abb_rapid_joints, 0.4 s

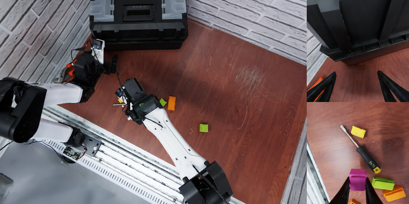R joints 61 125 102 -54 -5 -19, 224 114 61, 3 23 -97, 98 -19 -2, 31. L joints 7 92 23 42 -7 2, 385 369 68, 86 23 -46, 21 -97 -9, 90. Camera 143 3 754, 20 10 -97, 44 -90 -1
T_ROB_R: MoveAbsJ [60.7,124.9,102.0,-54.3,-4.9,-18.9], vmax, fine, tool0;
T_ROB_R: g_MoveTo 30.7;
T_ROB_L: MoveAbsJ [6.6,92.3,23.5,42.5,-7.3,2.3], vmax, fine, tool0;
T_ROB_L: g_MoveTo 89.8;

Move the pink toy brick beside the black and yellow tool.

T_ROB_R: MoveAbsJ [64.2,121.0,91.6,-46.5,-5.7,-21.8], vmax, fine, tool0;
T_ROB_R: g_MoveTo 0.0;
